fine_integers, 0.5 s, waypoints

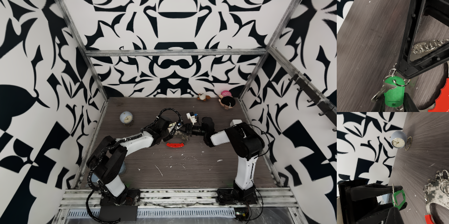R 361 -9 125, 23 96 -13, 26 -19 -95, 1. L 357 43 109, 59 -38 -71, -79 -46 -41, 20. Camera -116 62 885, 62 -1 -78, -1 -100 1
36072,-879,12477,-17190,-598,-4026,84,35699,4288,10938,-23901,16248,-11848,2044

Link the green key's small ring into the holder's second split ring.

35969,-862,12659,-17130,-741,-4026,0,36697,4079,11738,-20350,21205,-11748,940
